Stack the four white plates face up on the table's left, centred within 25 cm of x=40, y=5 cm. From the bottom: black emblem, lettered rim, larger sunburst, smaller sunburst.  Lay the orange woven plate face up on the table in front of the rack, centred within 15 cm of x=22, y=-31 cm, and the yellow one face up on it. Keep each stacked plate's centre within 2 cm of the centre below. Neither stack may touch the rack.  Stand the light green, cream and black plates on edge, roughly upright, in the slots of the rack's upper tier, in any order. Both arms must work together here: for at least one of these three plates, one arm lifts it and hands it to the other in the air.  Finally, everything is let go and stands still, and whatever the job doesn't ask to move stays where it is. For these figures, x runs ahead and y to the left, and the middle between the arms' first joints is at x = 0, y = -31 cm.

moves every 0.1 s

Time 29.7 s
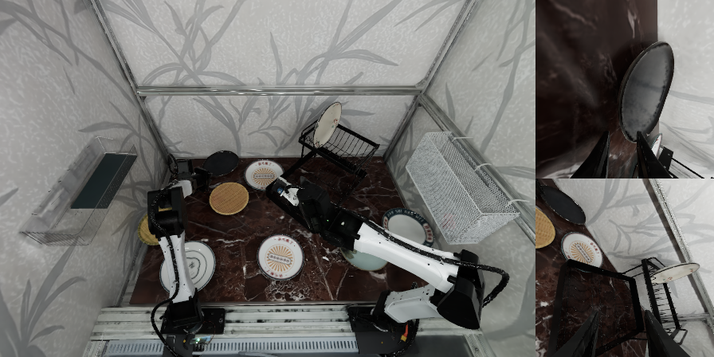C550 R528650370483532593551422536047 L432719433528561574525421556026

R504480496504499501500
R503479496504500502500
R503479496504500503500
R503478497504500503500
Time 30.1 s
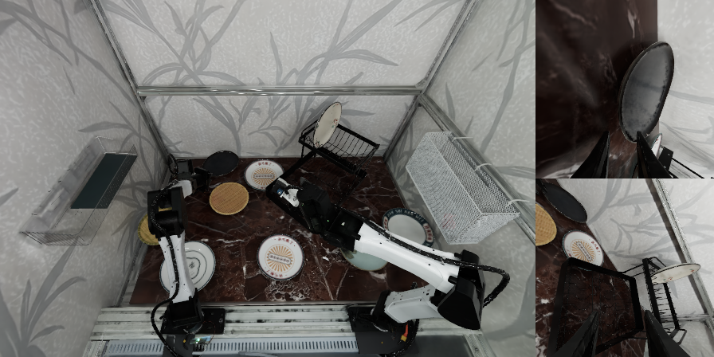C550 R528650369483533593549421537047 L432719433528561574525421556026

R503479498505500503500
R502483499504500503500
R501489500503501502500
R499493502
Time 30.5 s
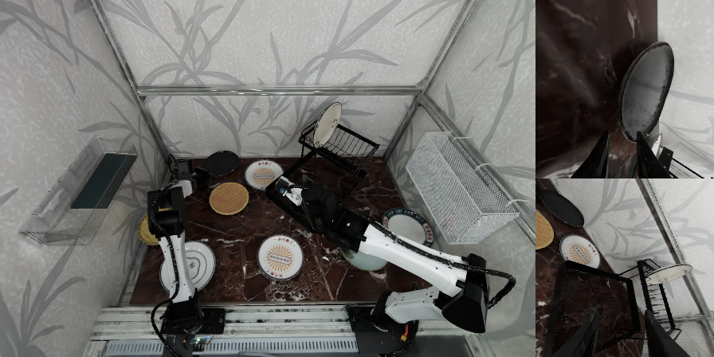C550 R529646368482530594550421535047 L432719433528561574525421556026

R499495502
R499497502
hold
R499501501
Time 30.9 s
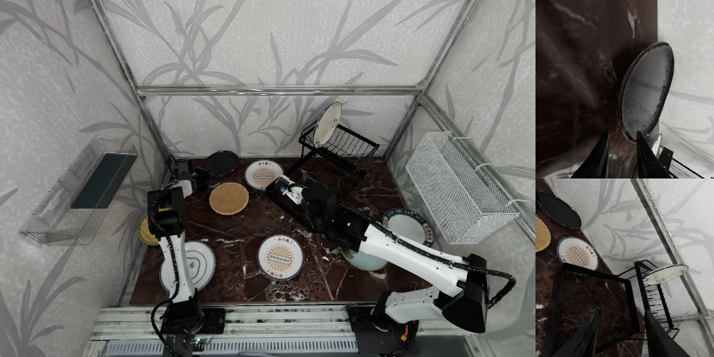C550 R529644369483529594551421534047 L432719433528561574525421556026

R499502501
R499503501
R499503501
R499503501
R499503501
R499503500
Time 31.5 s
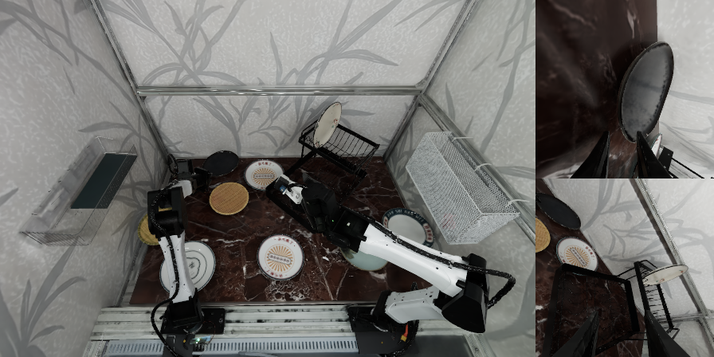C550 R529644369483528594551421533047 L432719433528561574525421556026

R500503500
R500502500
hold
L500502502
L500504504
L500506508499499499500
L500508512498498499500
